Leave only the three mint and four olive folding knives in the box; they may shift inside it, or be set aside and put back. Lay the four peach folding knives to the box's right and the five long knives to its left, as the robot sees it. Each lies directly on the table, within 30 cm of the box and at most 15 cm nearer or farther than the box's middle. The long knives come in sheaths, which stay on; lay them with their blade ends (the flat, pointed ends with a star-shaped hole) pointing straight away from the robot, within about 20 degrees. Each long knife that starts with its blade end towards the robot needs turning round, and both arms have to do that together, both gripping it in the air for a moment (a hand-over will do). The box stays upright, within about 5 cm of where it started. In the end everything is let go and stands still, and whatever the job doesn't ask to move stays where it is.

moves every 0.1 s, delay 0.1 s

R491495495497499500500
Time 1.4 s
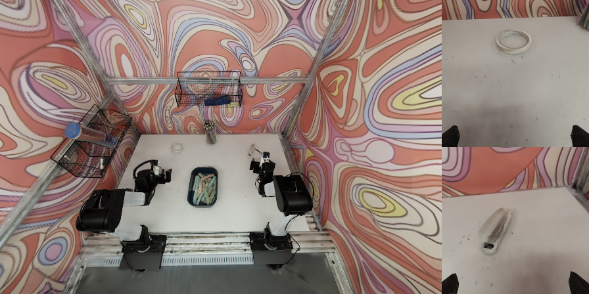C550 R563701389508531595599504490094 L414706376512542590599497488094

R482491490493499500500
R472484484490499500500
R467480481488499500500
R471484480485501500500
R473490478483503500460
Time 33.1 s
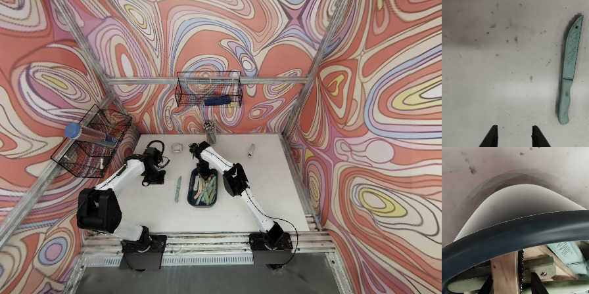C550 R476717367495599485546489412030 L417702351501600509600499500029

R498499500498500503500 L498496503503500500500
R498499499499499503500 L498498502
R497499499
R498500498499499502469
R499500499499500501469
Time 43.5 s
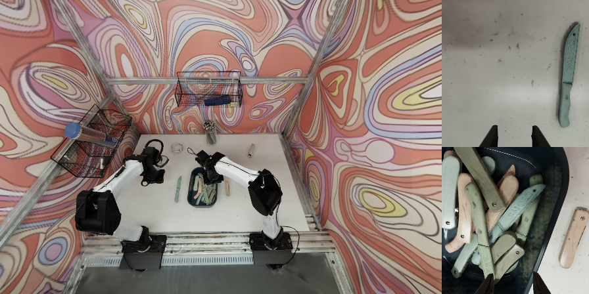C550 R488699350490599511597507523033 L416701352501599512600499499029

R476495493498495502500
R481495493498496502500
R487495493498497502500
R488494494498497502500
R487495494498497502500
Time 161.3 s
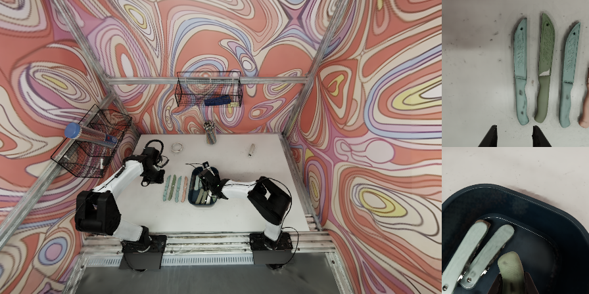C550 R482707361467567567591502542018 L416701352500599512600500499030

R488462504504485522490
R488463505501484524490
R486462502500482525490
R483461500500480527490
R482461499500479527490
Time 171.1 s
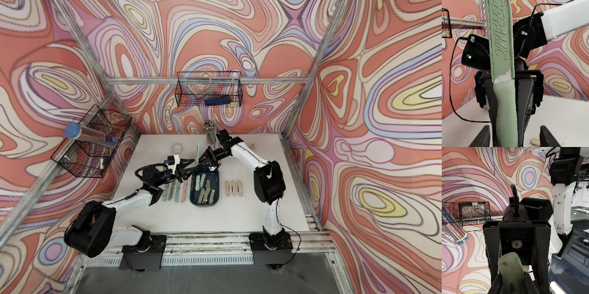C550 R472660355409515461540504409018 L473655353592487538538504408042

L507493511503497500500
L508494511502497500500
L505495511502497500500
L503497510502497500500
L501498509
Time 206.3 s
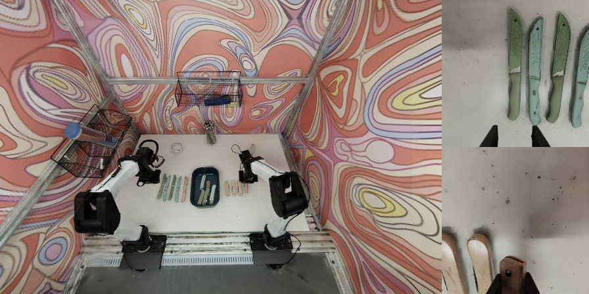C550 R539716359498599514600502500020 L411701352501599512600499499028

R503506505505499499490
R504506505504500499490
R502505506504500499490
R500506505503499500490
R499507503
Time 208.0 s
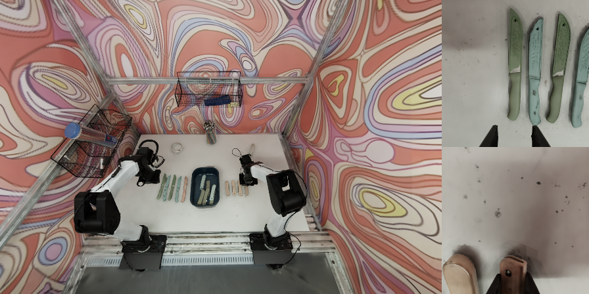C550 R540723360499598518600501501020 L411701352501599512600499499028

R500499501501500500509
hold
R500498500
R500498500
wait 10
R499498501
R499498501
R499498501
hold
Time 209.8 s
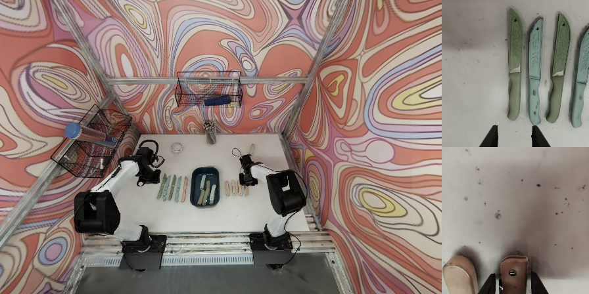C550 R540723360499598519600500501030 L411701352501599512600499499028

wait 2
R500490499
R500480497
R499467495
R499459494
R499456489498499500500
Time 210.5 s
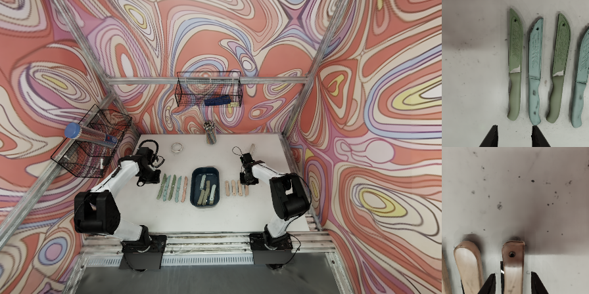C550 R540714359499598521600501501030 L411701352501599512600499499028

R501457482495499499500
R502468479491500499500
R502479476488500499500
R502493480489500499500
R500500485492499499500
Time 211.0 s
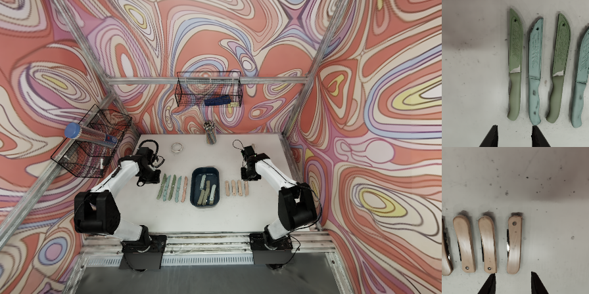C550 R540700355500599517600500501030 L411701352501599512600499499028

R499502490494499500500
R497502495497499501500
R497501498
R497501500
R497501500
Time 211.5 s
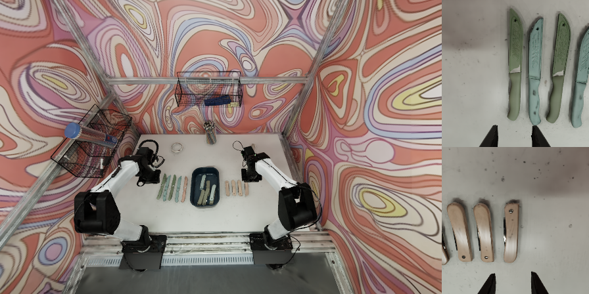C550 R541701353501599513600499501030 L411701352501599512600499499028

R497501500
R498501500
hold
hold
hold
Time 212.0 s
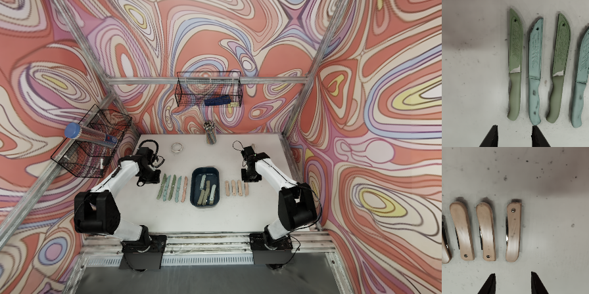C550 R540701353499599513600500501030 L411701352501599512600499499028

hold
hold
hold
hold
hold
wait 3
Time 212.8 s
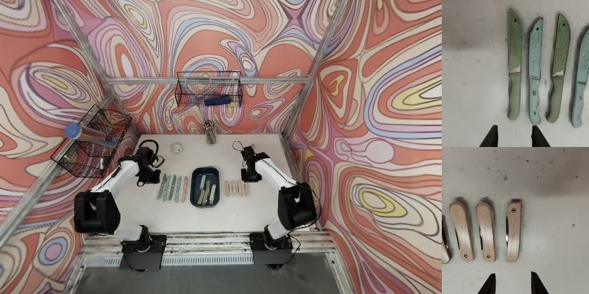C550 R540701353499599513600500501030 L411701352501599512600499499028

hold
hold
hold
hold
hold
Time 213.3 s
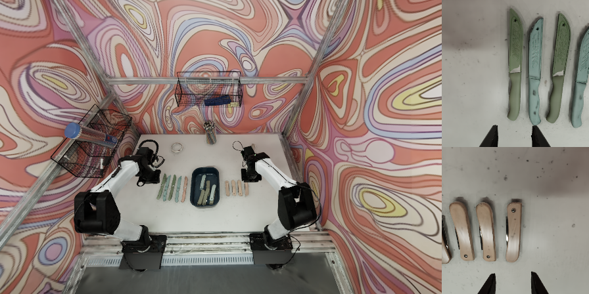C550 R540701353499599513600500501030 L411701352501599512600499499028

done
